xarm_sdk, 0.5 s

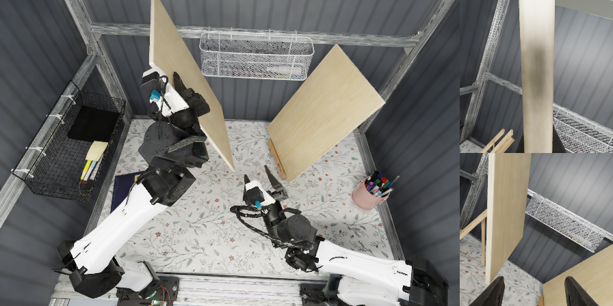R 256 -30 347, 92 35 18, 24 -85 46, 57. L 335 171 600, 91 32 24, 22 -91 36, 9. Camera -91 33 953, 57 2 -82, 5 -100 1
right.set_servo_cartesian([255.7, -29.8, 347.1, 69.2, -60.3, 129.2])
right.set_gripper_position(532)
left.set_servo_cartesian([334.5, 171.2, 600.4, 56.0, -64.1, 140.6])
left.set_gripper_position(84)

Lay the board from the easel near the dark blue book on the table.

right.set_servo_cartesian([258.1, -26.3, 342.3, 70.8, -59.6, 127.9])
right.set_gripper_position(526)
left.set_servo_cartesian([356.2, 146.3, 583.0, 59.3, -59.7, 133.8])
left.set_gripper_position(0)
